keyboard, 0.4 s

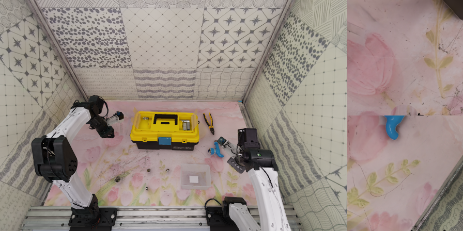R 291 677 327, 20 89 42, 67 -44 60, 54. L -333 742 497, 18 98 12, 64 -2 -76, 23. Camera 873, 0 76 65, 100 0 0

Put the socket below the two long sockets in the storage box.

R> x1 L> d18 r24 s43 q3 l2 x23
